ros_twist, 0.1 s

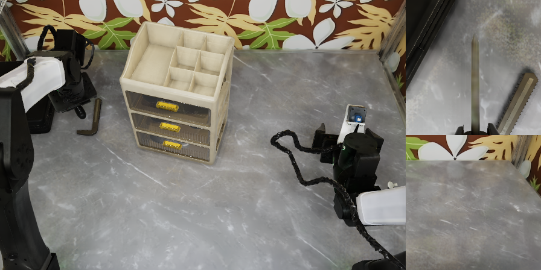R 359 -328 103, 92 -25 -29, -23 -97 10, 95. L 469 336 78, 38 26 -89, 54 -84 -2, 17. Camera -125 4 779, 57 0 -82, 0 -100 0

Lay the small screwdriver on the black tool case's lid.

right_twist: {linear: {x: 0.000, y: 0.000, z: 0.000}, angular: {x: 0.00, y: 0.00, z: 0.00}}
right_gripper: {position: 0.095}
left_twist: {linear: {x: -0.022, y: 0.143, z: 0.028}, angular: {x: 0.06, y: -0.34, z: -0.27}}
left_gripper: {position: 0.012}
